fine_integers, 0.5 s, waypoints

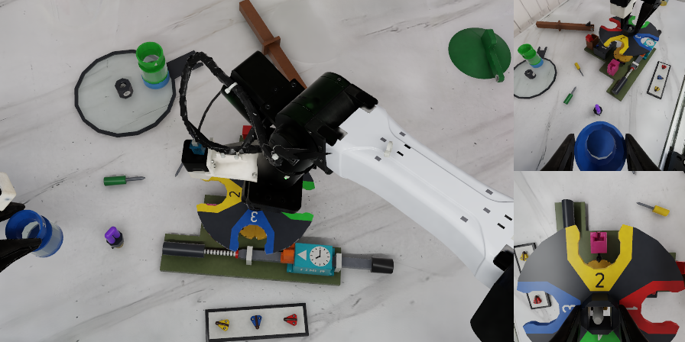R 274 4 146, 2 27 -96, 99 -10 0, 34. L 200 282 223, 42 -66 -62, -85 -53 -1, 44. Camera -10 16 853, 41 -1 -91, -1 -100 1
27448,397,14563,-21803,-19716,-2987,3362,19952,28210,22297,21863,-12238,10608,4421

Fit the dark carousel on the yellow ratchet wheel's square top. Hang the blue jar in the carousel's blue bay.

27253,278,13809,-21958,-19656,-2967,0,19877,28211,22244,21876,-12223,10585,0
